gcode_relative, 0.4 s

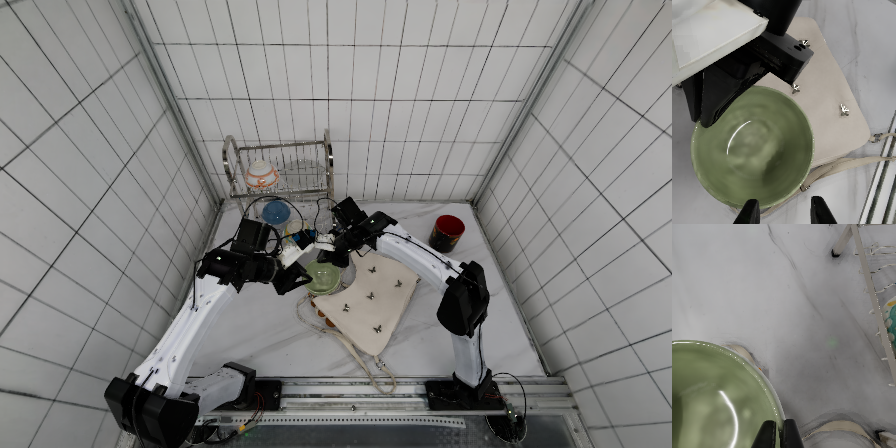R 324 96 188, 4 64 -76, 100 0 5, 6. L 234 134 249, 26 -67 -69, -85 -50 17, 27. Camera -124 56 882, 65 -1 -76, 0 -100 1

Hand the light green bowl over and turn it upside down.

T1 G91 G1 X-14.7 Y-8.9 Z8.5 A8.6 B-21.8 C12.8 S0.0
T2 G91 G1 X20.4 Y31.7 Z-1.2 A-15.4 B17.4 C22.9 S77.9
